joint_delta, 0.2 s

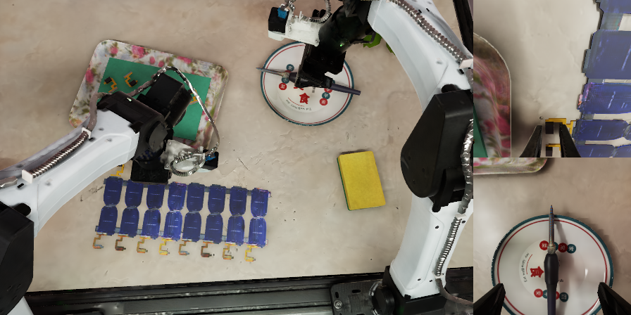R joints 5 126 109 -65 -18 -63, 452 -211 95, 10 32 -94, 93 -36 -2, 92. L joints -36 117 78 -53 1 63, 292 89 19, -1 1 -100, -99 17 1, 20. Camera 92 -29 750, 27 -4 -96, -11 -99 2

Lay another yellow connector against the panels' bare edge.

R500500500500500500501 L501484535448500501501
